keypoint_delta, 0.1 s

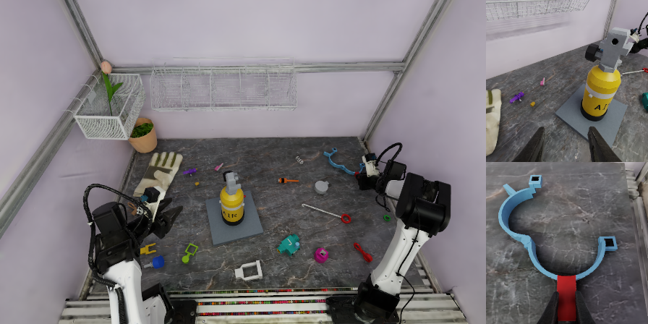R 517 859 622, -13 64 76, 99 1 16, 18. L -209 648 359, 57 30 77, 80 0 -59, 41. Camera 878, 0 77 63, 100 0 0

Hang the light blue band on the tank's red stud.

R499474499516502502481502496 L500500500496500503504500497
